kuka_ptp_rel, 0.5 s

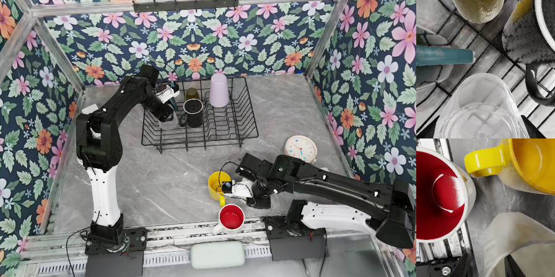R joints 57 56 40 -63 -6 -22, 81 -153 99, 4 21 -98, 99 -16 1, 36. L joints -16 123 107 -54 12 32, 468 134 105, 24 -28 -93, -77 -63 -1, 72. Camera -162 -8 885, 53 -3 -85, -8 -100 -2

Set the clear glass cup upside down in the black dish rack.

R: PTP_REL {A1 -0.18, A2 -0.27, A3 0.06, A4 -0.29, A5 -0.04, A6 -0.18}
R: GRIP(36.0)
L: PTP_REL {A1 -0.08, A2 -0.07, A3 -0.44, A4 0.37, A5 -0.02, A6 -0.05}
L: GRIP(31.3)
